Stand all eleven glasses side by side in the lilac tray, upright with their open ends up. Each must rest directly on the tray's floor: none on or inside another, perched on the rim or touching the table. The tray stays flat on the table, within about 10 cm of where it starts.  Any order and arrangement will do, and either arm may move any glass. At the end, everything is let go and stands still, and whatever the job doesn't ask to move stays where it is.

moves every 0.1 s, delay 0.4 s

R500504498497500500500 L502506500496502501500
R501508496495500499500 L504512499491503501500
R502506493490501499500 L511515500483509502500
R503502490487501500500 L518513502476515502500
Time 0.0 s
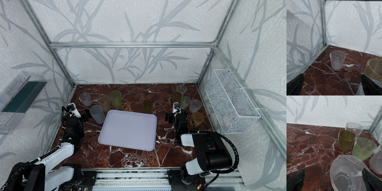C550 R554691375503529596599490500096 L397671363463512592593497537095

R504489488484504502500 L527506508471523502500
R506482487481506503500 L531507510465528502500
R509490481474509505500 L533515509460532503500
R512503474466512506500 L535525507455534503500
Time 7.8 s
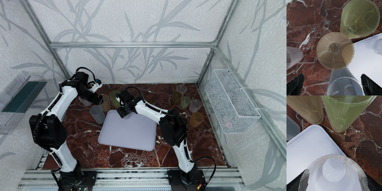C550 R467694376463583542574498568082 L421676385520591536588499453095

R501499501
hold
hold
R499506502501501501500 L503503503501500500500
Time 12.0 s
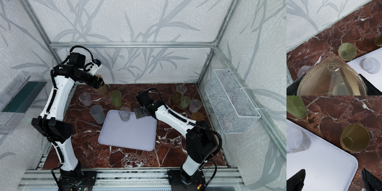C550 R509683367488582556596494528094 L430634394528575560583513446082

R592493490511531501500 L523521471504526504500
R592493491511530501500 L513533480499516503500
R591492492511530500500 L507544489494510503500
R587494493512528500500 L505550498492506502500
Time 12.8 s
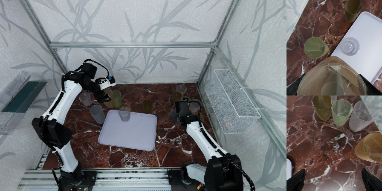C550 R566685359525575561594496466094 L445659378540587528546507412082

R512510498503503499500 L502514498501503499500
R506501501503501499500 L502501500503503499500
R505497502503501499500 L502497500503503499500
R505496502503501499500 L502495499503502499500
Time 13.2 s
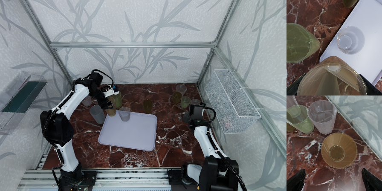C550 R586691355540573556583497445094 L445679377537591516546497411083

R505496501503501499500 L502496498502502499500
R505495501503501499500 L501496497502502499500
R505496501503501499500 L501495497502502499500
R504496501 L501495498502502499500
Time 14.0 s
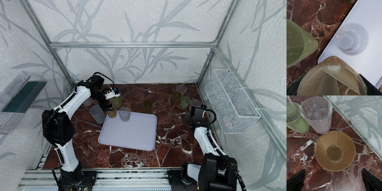C550 R588693355541572556582498443094 L445683377537592516545497411083

L502494499
L502497499
hold
hold
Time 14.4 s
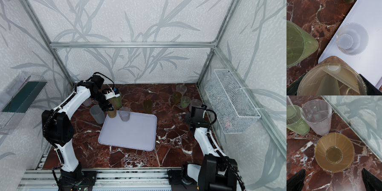C550 R588692355541571557582498443094 L446682377537591516544498410083

hold
hold
hold
R506503513502499499500 L500510504502500500500
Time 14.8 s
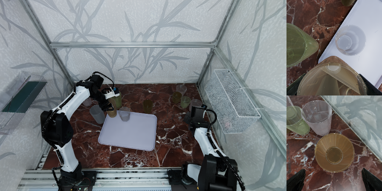C550 R588692355541571557582499443094 L446681377538591517543499410083

R512506526505498499500 L500519509503500500500
R518515531504498499500 L499524507
R519518531503499499500 L499522505502500500500
R515515526502499499500 L500518504
R512511523502499499500 L500514502500500500500
R508501517503499499500 L500507502
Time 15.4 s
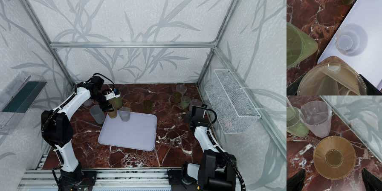C550 R591696359541571557582498443094 L446685377539591517543498410083

R506495513503500500500 L499504502
R503492510 L499504501
R502493509 L499504501
R502494508 L499503501
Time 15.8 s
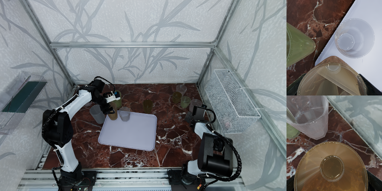C550 R595704363541573555582497443094 L446689377539591517543498410083

R502494508 L499503501
R502494508502500500494 L499503501499500501514
R502495506501500500494 L499503500499500501513
R501498503500500500488 L499503500499500501510
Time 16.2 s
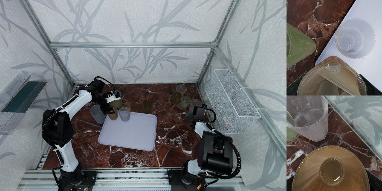C550 R595704364541572556582498443094 L446690377539591517543499410083

R500500501500500500488 L499503500
R500502499499500500488 L499503500
R500502499499500500488 L499503500
R500502499499500500494 L499503500
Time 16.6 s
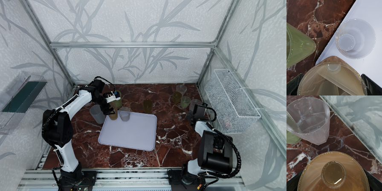C550 R596702366541571557582499443088 L446690377539590517543499410094

R500502499499500500494 L499503500
R498502495497500501494 L499501497498500501500
R497503491494500501504 L498500494496500501500
R494489489493498502500 L497489491495500502500
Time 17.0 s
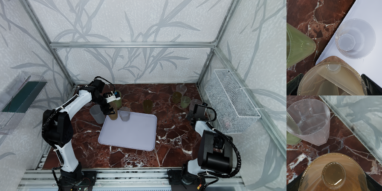C550 R596702366541571557582499443081 L446690377539590517543499410095

R491474487493496502500 L497478489494499502500
R476461486496488501500 L500461494496498501500
R463452487501480500500 L503451497497496500500
R441465480502470500500 L516453507502492497500
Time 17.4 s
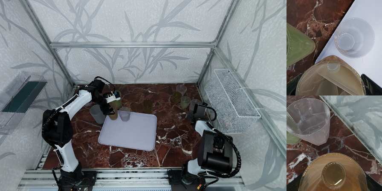C550 R596702366541572556582498443081 L446689376539591516543498410095

R423482474502462500500 L527462515505487494500
R413499466500459500500 L545487517506484491500
R411511459497458500500 L558502522509481488500
R412510462498459500500 L564515522510478487500
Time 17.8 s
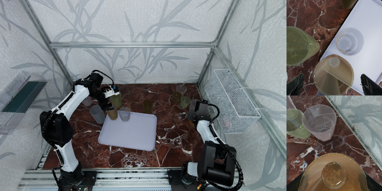C550 R590690362534573559588498452081 L447675378539590520544500410095

R412507464500459500500 L565519520511477486500
R411506465502459501500 L565514521513476485500
R411505465502459501500 L565510522515476484500
R412505464502459501500 L563513521514477485500
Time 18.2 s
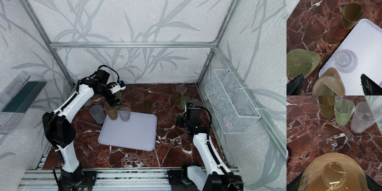C550 R560687352503572569600498497081 L464673381544585529554500416095

R413503465503460502500 L561520519512478487500
R423504468503464502500 L550526515508482490500
R433504472502469502500 L539527511505485493500
R457502482502480502500 L523517508504490496500
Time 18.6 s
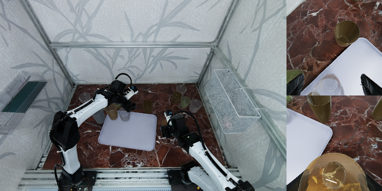C550 R534688342475571565593498538081 L483681381547579540565500424095

R473498490502488502500 L511509508503493497500
R486491498504494503500 L503502509503494498500
R490489500504497504500 L501500508503495498500
R491489501504497504500 L500501507503495499500
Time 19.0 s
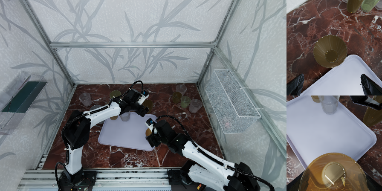C550 R509693330452574547569499572081 L502691380548574548572499431095

R492489501504498504500 L500501507502496499500
R492489501504498504500 L500502507502496499500
R493490500503498503500 L500502506502496499500
R494491501503498503500 L500502505502497499500
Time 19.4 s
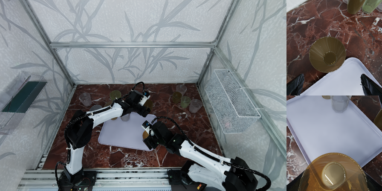C550 R507694329451574546568499574081 L502691381548573549573498432095

R496492501502499503500 L500502503
R497493501502499502500 L499502501
R498495501 L499503500
R499498500 L499503499
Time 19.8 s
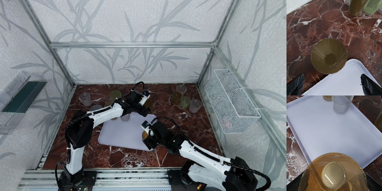C550 R506693329450573546567499575081 L502691382547572551574499433095

L500502499
hold
hold
hold
